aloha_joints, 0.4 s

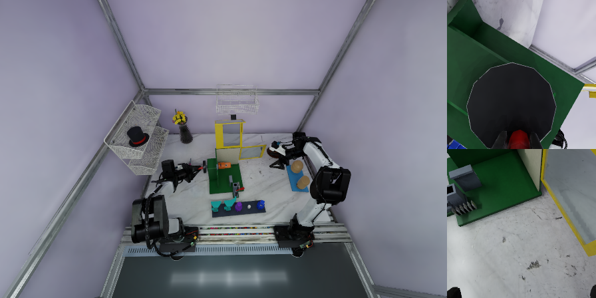R joints -7 102 87 -69 -45 -77, 359 -224 179, 15 70 -70, 96 -28 -8, 92. L joints 10 78 32 7 59 -83, 324 214 146, 55 -78 -32, 55 4 84, 16. Camera -126 80 892, 62 -2 -78, -2 -100 1
[0.177, 1.353, 0.555, 0.130, 1.024, -1.456, 0.17, -0.123, 1.786, 1.512, -1.203, -0.791, -1.340, 0.97]

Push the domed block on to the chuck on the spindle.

[0.181, 1.371, 0.533, 0.127, 1.036, -1.446, 0.01, -0.183, 1.815, 1.658, -1.341, -0.565, -1.357, 0.98]
